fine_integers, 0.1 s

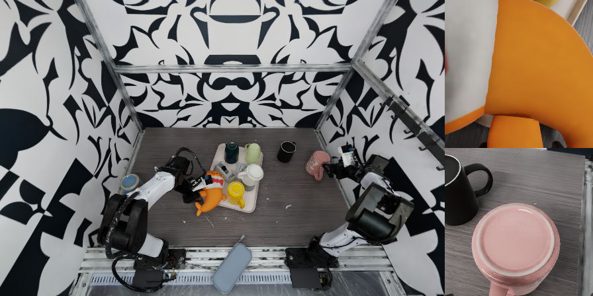R 372 -474 141, 79 22 -57, 27 -96 1, 90. L 245 159 68, 4 -48 -87, -97 -24 9, 45. Camera -126 63 885, 63 -1 -78, -1 -100 1
37209,-47361,14082,-26553,-3788,-13941,8992,24470,15932,6816,21669,-16555,4724,4490

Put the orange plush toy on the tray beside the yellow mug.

39021,-46614,12325,-26538,-3770,-13882,9082,24274,16221,7125,21752,-16554,4627,4576
